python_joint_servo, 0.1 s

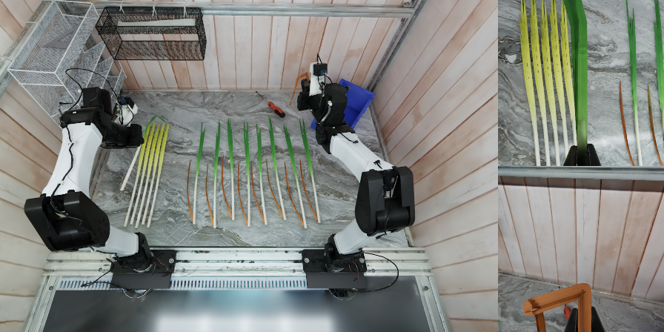R joints 9 91 63 23 -5 -1, 504 -214 287, 96 24 -13, 24 -97 -1, 4. L joints 10 85 79 -62 15 9, 339 320 197, 40 -18 -90, -7 -98 17, 8. Camera -140 -26 895, 48 -1 -88, 0 -100 1
right.servo_j([0.164, 1.595, 1.094, 0.394, -0.083, -0.015])
right.gripper.move(0.004)
left.servo_j([0.176, 1.477, 1.376, -1.083, 0.257, 0.151])
left.gripper.move(0.008)

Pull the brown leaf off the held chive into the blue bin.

right.servo_j([0.015, 1.653, 1.267, 0.184, -0.106, -0.017])
right.gripper.move(0.002)
left.servo_j([0.252, 1.392, 1.035, -0.726, 0.135, 0.220])
left.gripper.move(0.006)
